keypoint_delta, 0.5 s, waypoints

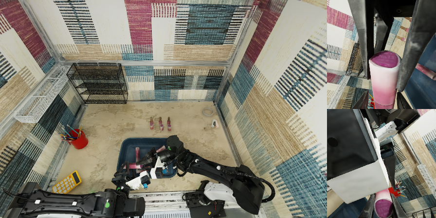R -95 660 235, -94 8 -33, -27 -79 55, 24. L -151 679 239, 4 18 98, 34 92 -18, 42. Camera 911, 1 75 66, 100 -2 0

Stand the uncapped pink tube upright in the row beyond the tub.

R516493498494482511506520485 L487506502478467507506543492
